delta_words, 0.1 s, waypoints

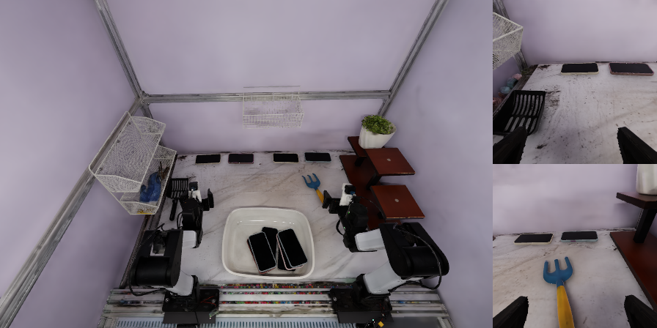R 379 787 512, 1 18 98, 100 4 -2, 89. L -233 778 523, -10 24 96, 99 6 9, 89. Camera 911, -2 75 66, 100 2 0

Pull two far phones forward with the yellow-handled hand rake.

R left 4 down 8 away 4 tipnear 3 ccw 3 tipright 1 close 37
